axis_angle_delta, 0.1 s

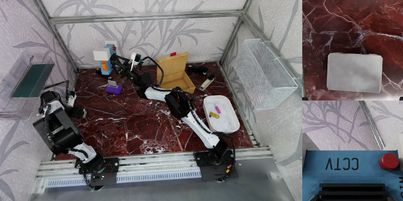R 456 191 319, 34 67 66, 94 -16 -31, 64. L 292 466 75, 43 2 -90, -9 -99 -6, 89. Camera -199 32 872, 57 -2 -82, -6 -100 -2

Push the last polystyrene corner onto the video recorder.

right position: 0.0 -0.1 0.3; rotation: 0.54 -0.61 0.59 0.4; gripper: 2.2
left position: 0.8 -0.1 -0.8; rotation: 0.40 -0.81 -0.43 1.0; gripper: 8.9
